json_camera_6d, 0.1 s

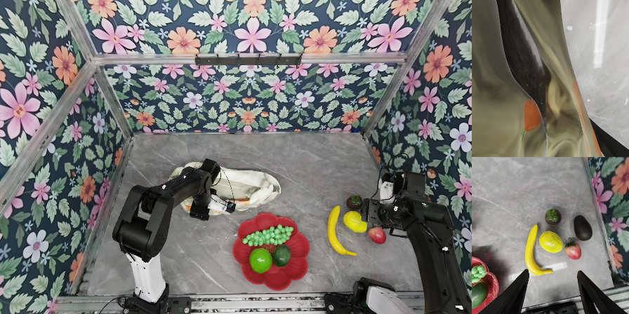R 430 178 768, 11 22 97, 97 19 -15, 69. L -116 200 939, 0 56 83, -22 81 -55, 70. Camera 882, 0 -63 -78
{"right": {"position": [0.430, 0.178, 0.768], "rotation": [0.218, -0.956, 0.197, 0.970, 0.189, -0.153], "gripper": 0.069}, "left": {"position": [-0.116, 0.200, 0.939], "rotation": [0.976, 0.180, -0.120, -0.216, 0.808, -0.548], "gripper": 0.070}}

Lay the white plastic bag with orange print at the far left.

{"right": {"position": [0.430, 0.178, 0.768], "rotation": [0.219, -0.956, 0.196, 0.970, 0.191, -0.153], "gripper": 0.070}, "left": {"position": [-0.114, 0.200, 0.938], "rotation": [0.975, 0.178, -0.136, -0.224, 0.809, -0.544], "gripper": 0.069}}
